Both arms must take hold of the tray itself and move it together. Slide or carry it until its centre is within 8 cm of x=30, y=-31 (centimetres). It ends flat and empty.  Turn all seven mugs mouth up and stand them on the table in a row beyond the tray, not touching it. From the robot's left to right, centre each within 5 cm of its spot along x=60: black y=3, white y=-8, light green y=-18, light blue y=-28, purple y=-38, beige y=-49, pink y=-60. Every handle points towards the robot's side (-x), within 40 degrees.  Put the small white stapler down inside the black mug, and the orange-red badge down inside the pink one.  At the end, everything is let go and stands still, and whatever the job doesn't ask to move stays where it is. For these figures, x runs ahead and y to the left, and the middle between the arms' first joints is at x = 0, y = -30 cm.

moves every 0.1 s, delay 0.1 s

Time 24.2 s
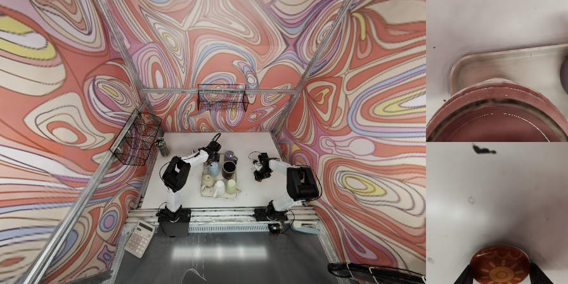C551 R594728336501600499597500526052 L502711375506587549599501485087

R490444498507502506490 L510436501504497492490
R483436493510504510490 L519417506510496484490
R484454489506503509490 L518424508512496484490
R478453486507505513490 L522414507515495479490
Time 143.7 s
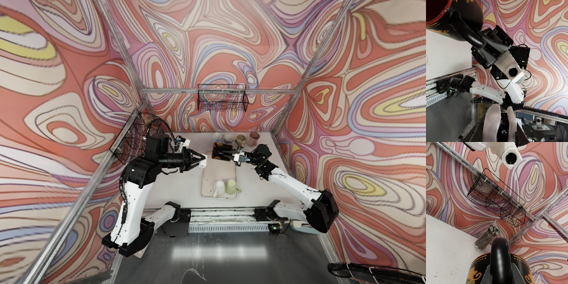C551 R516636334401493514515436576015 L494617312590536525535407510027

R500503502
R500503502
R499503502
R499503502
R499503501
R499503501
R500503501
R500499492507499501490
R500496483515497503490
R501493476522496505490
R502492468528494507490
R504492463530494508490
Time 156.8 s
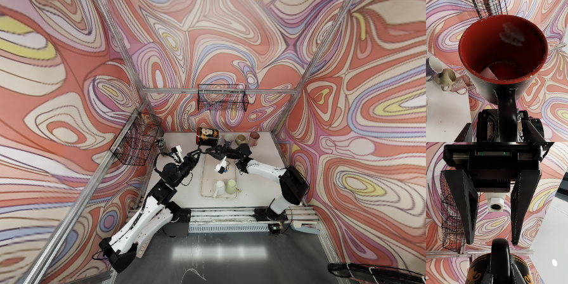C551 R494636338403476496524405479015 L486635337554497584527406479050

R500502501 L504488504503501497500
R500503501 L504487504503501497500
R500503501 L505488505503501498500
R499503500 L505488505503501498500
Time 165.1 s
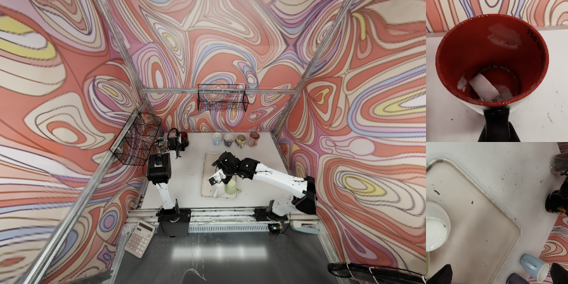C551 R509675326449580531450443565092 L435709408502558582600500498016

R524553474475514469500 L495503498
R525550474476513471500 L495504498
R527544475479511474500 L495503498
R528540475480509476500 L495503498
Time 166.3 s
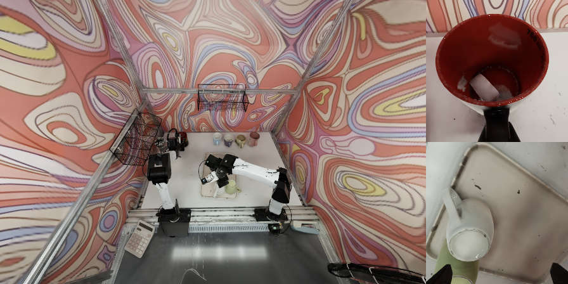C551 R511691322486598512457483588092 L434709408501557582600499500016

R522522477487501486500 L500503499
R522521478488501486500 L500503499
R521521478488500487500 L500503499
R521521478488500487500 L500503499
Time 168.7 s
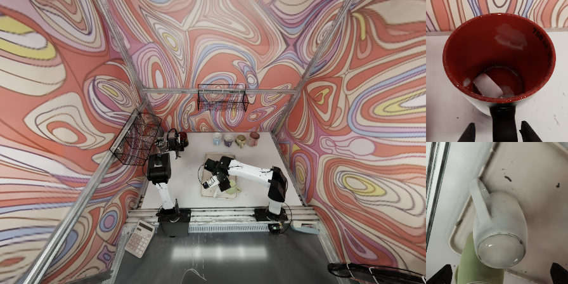C551 R517699315499600500457500590092 L433709408499557582600500501045

R498534503 L506494495
R494537505502500503500 L506487491
R493531506503500503500 L505476481
R492523506503500503500 L505463473
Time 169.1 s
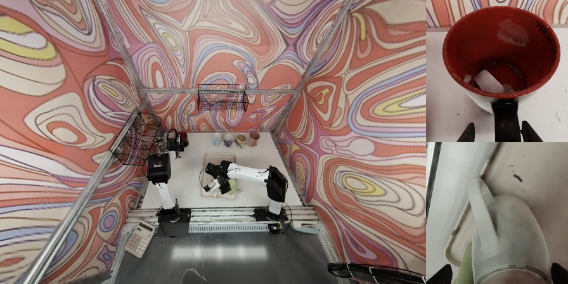C551 R518708314501600499456501590092 L433710407499559581600500502046

R491515507502500502500 L504462473
R493510505 L504468477
R497509504 L504481478
R499507503 L505496480497502499500
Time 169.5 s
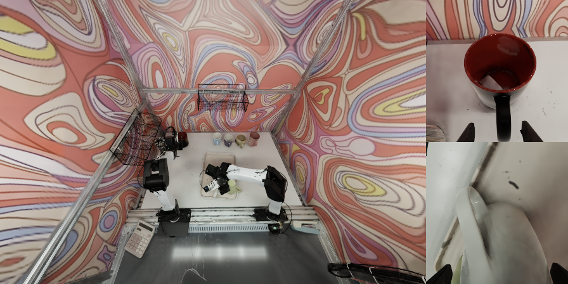C551 R517712315498600501456499590092 L432697402498555583600500502046

R499506503 L505500484497502499500
R500506502500500499460 L505499489
R500506502500500499460 L504499491
R501505502500500499460 L504497492
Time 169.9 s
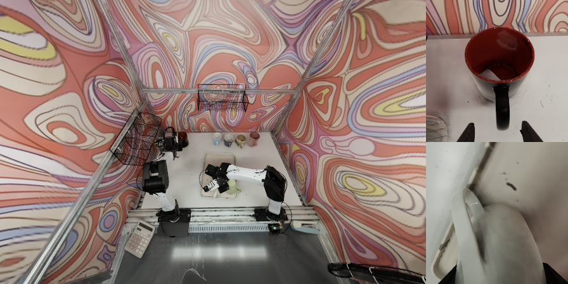C551 R516713316497600501456498590073 L433697399498558582600500502046

R501505501500500498460 L504496493
R502505501500500498460 L504496494
R502499501 L509491493500502497500
R501493501 L513488490499502494500
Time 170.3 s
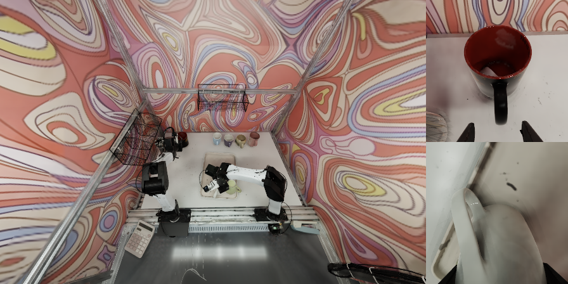C551 R516713316497600501456498590073 L433697397499558582600499502046

R499481502500501500490 L525477480496502487500
R498468503501501502490 L536468472494502481500
R495466506501503507490 L539467470492502479500
R491466509502505511490 L540470472491502479500
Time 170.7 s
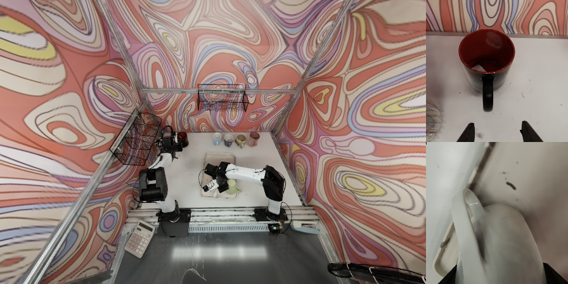C551 R516711316499600500457499590073 L438688391506559581599489501046

R487469511502506515490 L537474476491502479500
R486469508502505515490 L527484483492501484500
R482468509503505518490 L527482482492501484500
R480467509503506521490 L529477482493501484500
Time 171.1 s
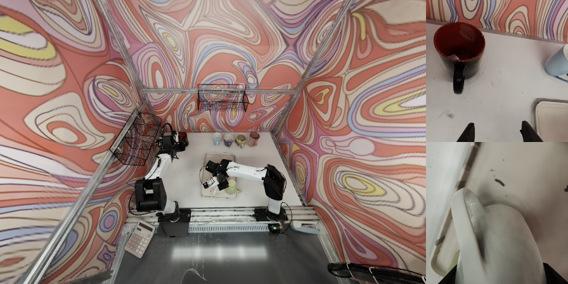C551 R515710319495600500460499592073 L447680383517562577596472500046

R478468511504507524490 L533470479493501482500
R481470509503506521490 L528472484495501486500
R480468509504506522490 L527473483495501485500
R479466510504506524490 L529475482493501485500
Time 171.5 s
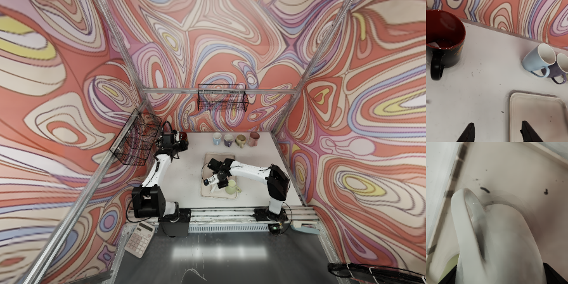C551 R513709322484599501466494594073 L454672378527562574591459502046

R479463511504507526490 L533472478492501483500
R480462511504506524490 L527475484495501486500
R479459512505505525490 L526474482495501485500
R479458511506505527490 L527474481493501484500
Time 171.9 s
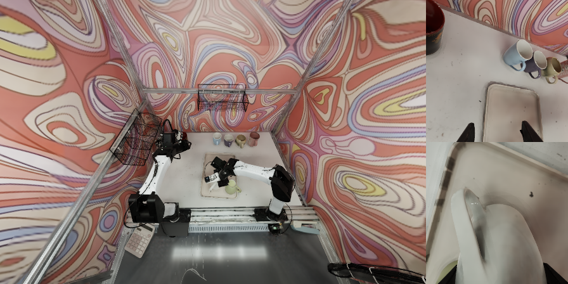C551 R512708324473596503472489596073 L462665372535561570585447503046

R481456512506506528490 L532470478493502482500
R480457511506504525490 L527473484495502486500
R479453513507504527490 L527474482494501486500
R480451513507504529490 L528473481493501485500
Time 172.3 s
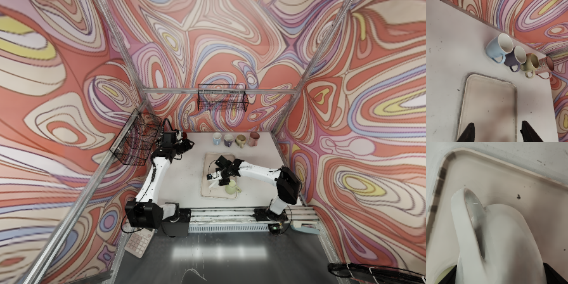C551 R513707326464593506478486597073 L468659366544559568578437505046

R484448512507504530490 L532470478492502483500
R482448512507503527490 L525474482494501486500
R481444512509502528490 L525473482494501485500
R483443512509502530490 L527473481493501484500
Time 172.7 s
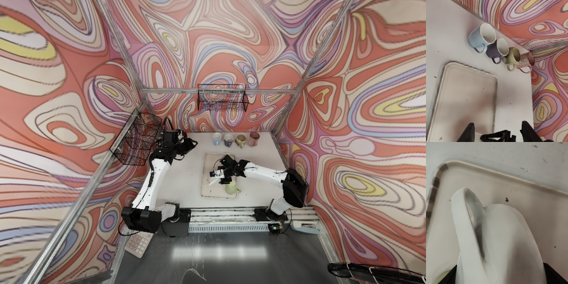C551 R514703328451587510486481597073 L476651360553556564568427508046

R487441512510502531490 L531469478493502482500
R486443512509502528490 L525473483495501486500
R484438513511501529490 L524471483494501485500
R486435512511500530490 L526470482493501485500
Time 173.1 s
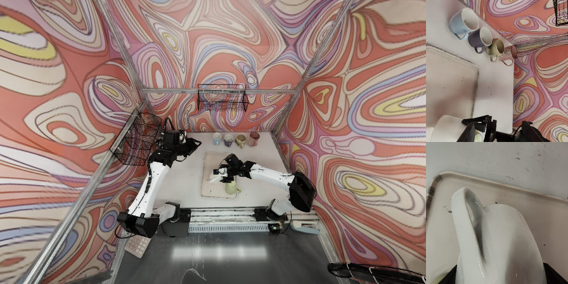C551 R516700330442580513492478597073 L483644354560551561558419510046

R491432512512500532490 L531467479493501483500
R489435511512499529490 L525473483494501486500
R491427512514499532490 L526468481494500484500
R495420513516498536490 L530462479493500481500
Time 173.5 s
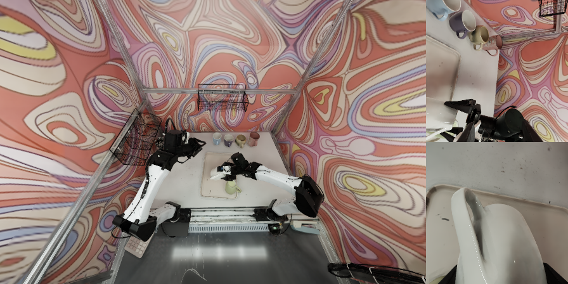C551 R518694333431570518499474597073 L491636347569545557546412515046

R495426511515498532490 L526469484495500485500
R496418511518497533490 L517473491497498488500
R490427507517496527490 L507481502499496493500
R495422506518495530490 L508482503499497493500
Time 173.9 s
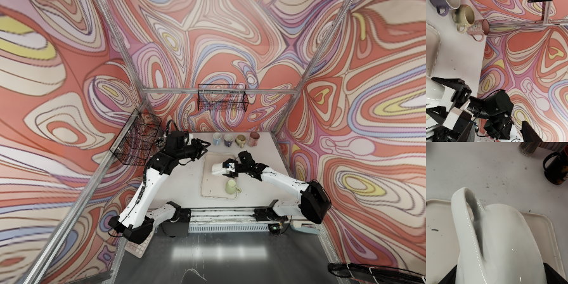C551 R521688336422558524507471595073 L498630340576540552535408519046

R496427505517496527490 L508484503501498495500
R501419508520496530490 L507485504502499496500
R497425504519495526490 L505487505503499497500
R500418505522495528490 L504487505503499497500
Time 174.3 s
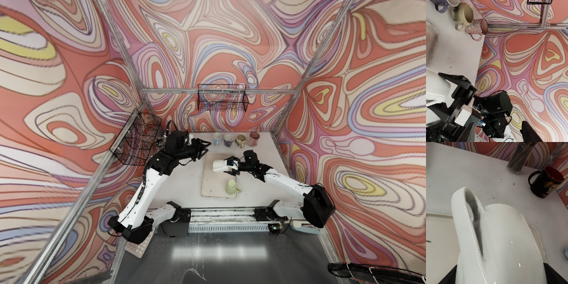C551 R522681339415546527512467594073 L499629339576539553532408523046

R497426501520494524490 L504488505503499498500
R498430499519494522490 L504488505503499498500
R499423502522494524490 L503490505503499498500
R502414506525494528490 L503495505
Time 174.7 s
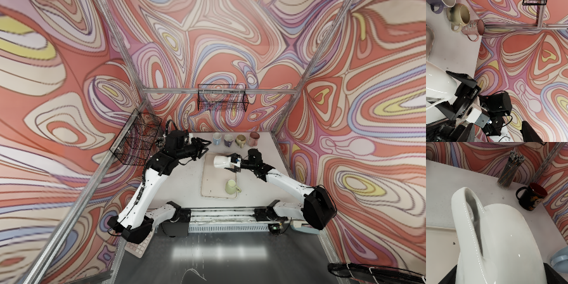C551 R524675342411534529516464592073 L499627340576537553530407522046

R501420504524494525490 L502500504
R499428499522494521490 L501502502
R495428501524493521490
R494423507526493523490
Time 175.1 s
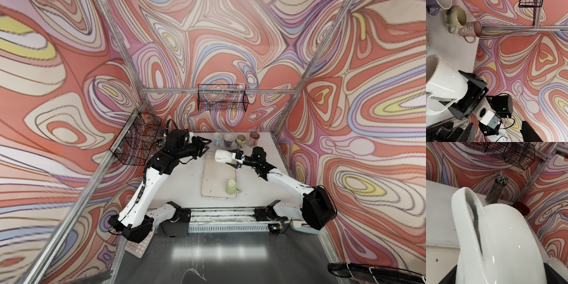C551 R525665346407518531521458588073 L500626341576535555529406521046

R496426507526494522490
R493419509528495522490
R494419502527495519490
R496423497525496516490
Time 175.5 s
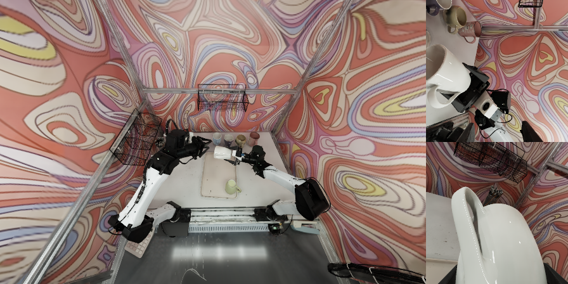C551 R523661351404506529523454586073 L500625341576535555529406521046

R495426497525496516490
R493427501526496517490
R491428504526496517490
R493430502525497516490
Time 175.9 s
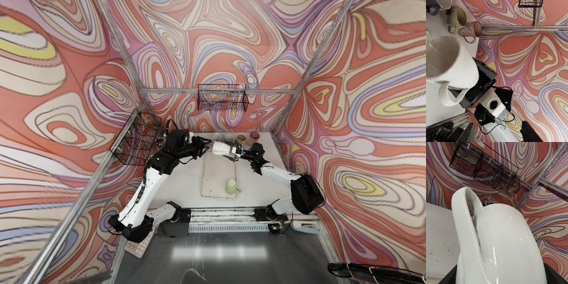C551 R520655355404497527524448582073 L500625341576535555529406521046

R495431498524497515490
R496432495523498515490
R497435494522498514490
R497438493520498513490
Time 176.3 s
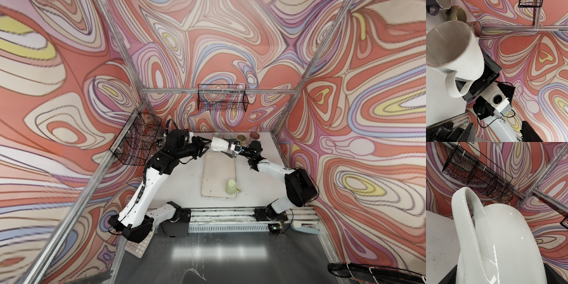C551 R518651359404491525526443578073 L500625341576535555529406521046

R496440492520498513490
R496440492520497512490
R497442490519498512490
R499443488517498511490
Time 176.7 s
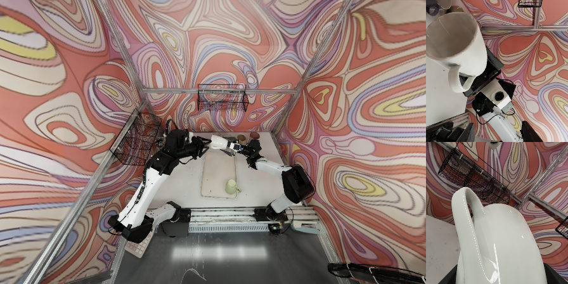C551 R516649362404487524526441576073 L500625341576535555529406520046

R501445486517498511490
R501446486516498511490
R501446486516498511490
R501447487515499511490
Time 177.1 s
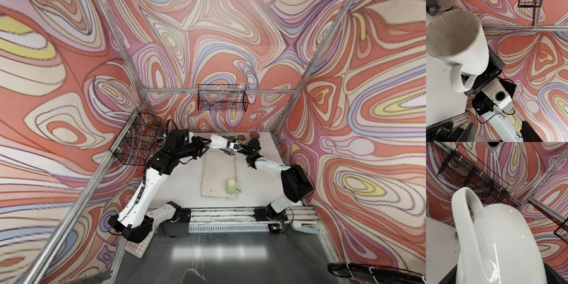C551 R515648362404486523527439575073 L500625341576535555529406520046

R502452487514499510490
R504464489512500507490
R505474491509501505490
R505481494506501504490
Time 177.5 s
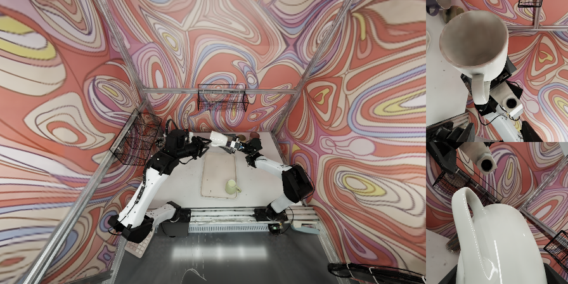C551 R515639360404478520529435570073 L500625341576535555529406521046

R503489497504501502490
R501497500
R500502502
R500503503
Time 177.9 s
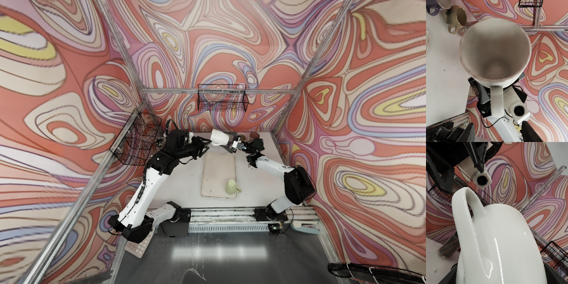C551 R516634358405474518531432566073 L500626341576535555529406521046

R500504503
R500503502
R500503502
R500503502
R500503502
R500502502
hold
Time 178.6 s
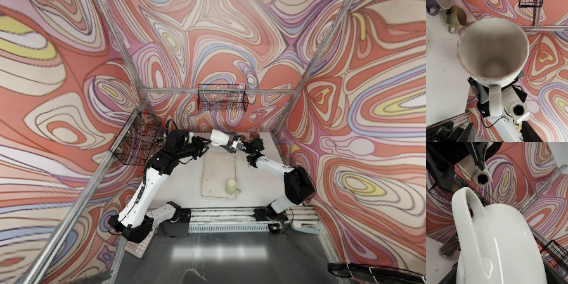C551 R516635358405475519531432567073 L500626341576535555529406521046

hold
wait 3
L502502503
L504503505499500498500
L512507512
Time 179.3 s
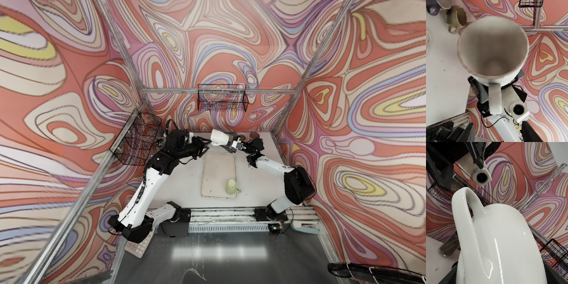C551 R516635359405475519531433567073 L500626341576536555529407521046

L519509519499499496500
L524509522499499496500
L524508524500498497500
L515501518501497497500
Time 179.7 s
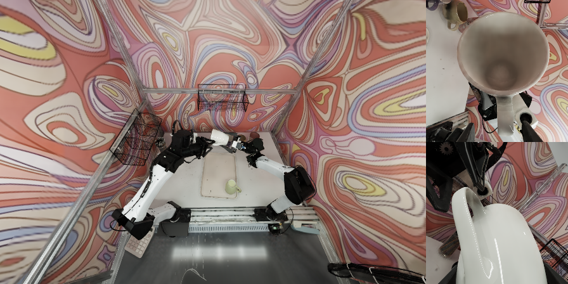C551 R516635359405475519531433567073 L505630344577536552528407523046

L507496513502497497500
L502495508502496498460
L501495506502497498460
L501497506501497499474
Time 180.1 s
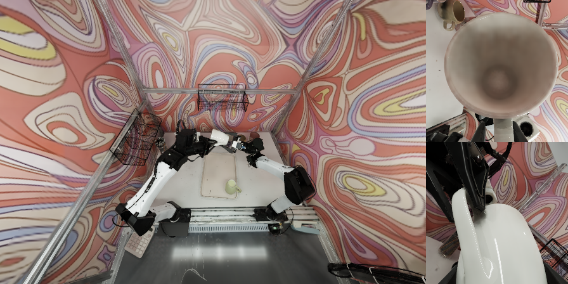C551 R516635359405475519531432567073 L508631347578534552527406522019

L500500505500497500488
L500500505500497500488
L500500504500497500488
R500499500500500501521 L499499504
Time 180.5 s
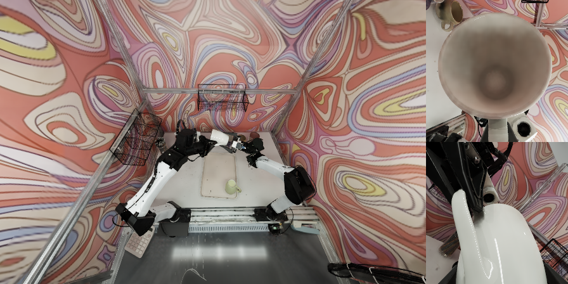C551 R516635359405476519531432567073 L508630347578534553526406521013

R500499500500500501521 L497499503
R502500499500500501519 L497499503
R502507499497499499500 L499493499
R515514497496499498500 L499487496504503497490
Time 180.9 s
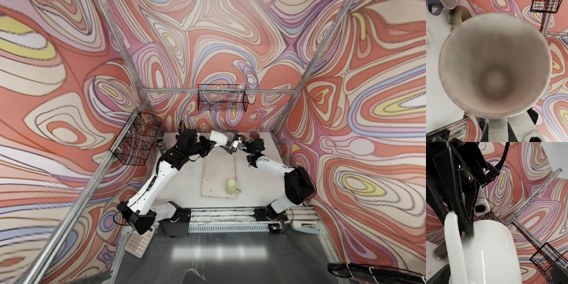C551 R516632358406472519534431564092 L507634349574538555528408527013

R528520496495499497500 L500486496505504497490
R538528493493499496500 L495493503506504502490
R540532490491497496500 L491502510507505507490
R524531490491495496500 L492502509507505506490
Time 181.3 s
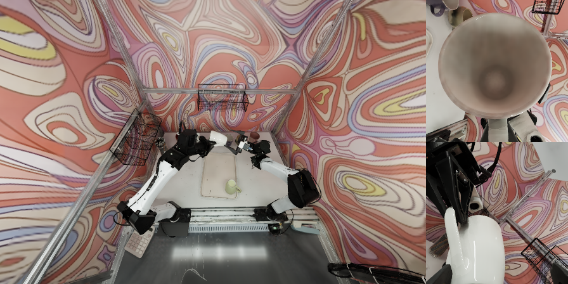C551 R526632357407470522537431562092 L507635350573540555529408527013

R508531490486495495500 L490507514508505509490
R497531492482495494500 L489508515510507511490
R495534492478497494500 L485512520510507513490
R491539494474498493500 L484516524510507515490
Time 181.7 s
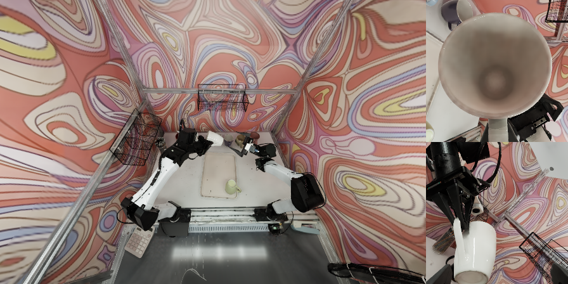C551 R532633354407470523538433564092 L502642356568547556539412526013

R489545497470499492500 L484517523510508516490
R488548500468501491500 L485515523511509516490
R489552501467502490500 L484513523511508516490
R490555499467503490500 L483512525512508517490
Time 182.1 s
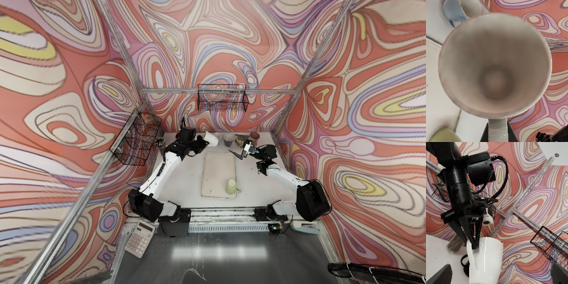C551 R530635350407475527536442573092 L496654364560557556555420524013

R491558498468503489500 L483511527512507517490
R492561496468503488500 L482511528512507517490
R494562494469503487500 L481510530512506517490
R495563491469503487500 L481508531513506517490
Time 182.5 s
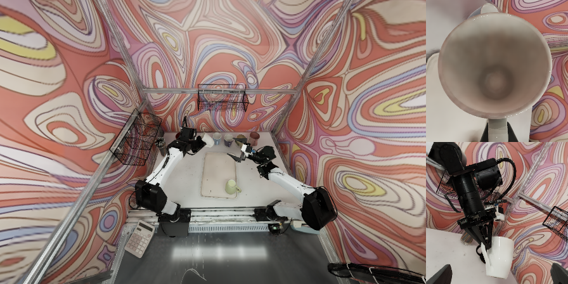C551 R528640348407485534537455581092 L490665372551566555569430519013

R497565488470503486500 L480506533513506517490
R498567485470502485500 L481505536514506517490
R500568484471502484500 L481503538515505517490
R502569481472502483500 L481502539515505517490
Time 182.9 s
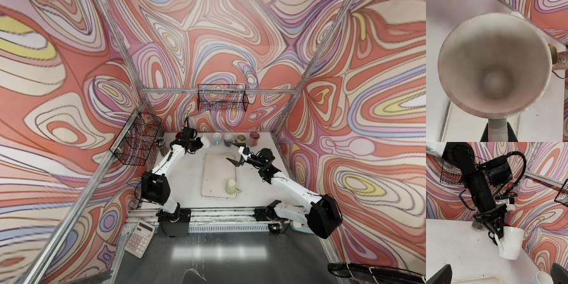C551 R528648345409499540539468586092 L484676379540574555582444516013

R503571478472502482500 L480502540516505517490
R505571475473502482500 L479501541515505517490
R508572473473501482500 L479502542515505517490
R510572471474501481500 L479503542515505518490
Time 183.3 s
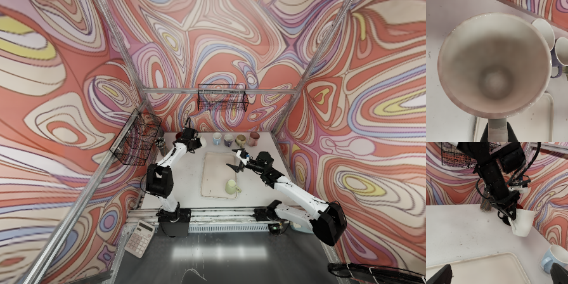C551 R528656340411513543540477589092 L479685386530577557590457511013

R512571470474501481500 L479502543515505518490
R514571467475501480500 L478502544515504518490
R517571466475501479500 L478501545515504518490
R519571464476501479500 L477501545515503518490
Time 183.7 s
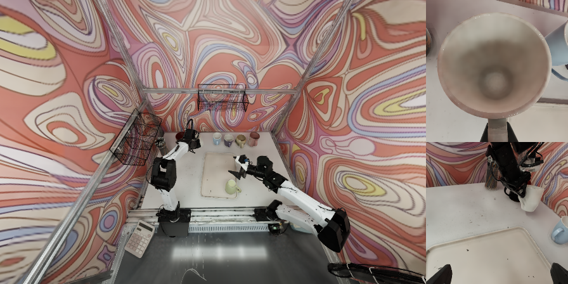C551 R532668333416531545542486590092 L472696396517579559597476506013

R522571462476500478500 L478501543514503517490
R525571460477500477500 L480501541514503515490
R526568461478500477500 L482499539514503513490
R520558468481499482500 L486490532513502510490
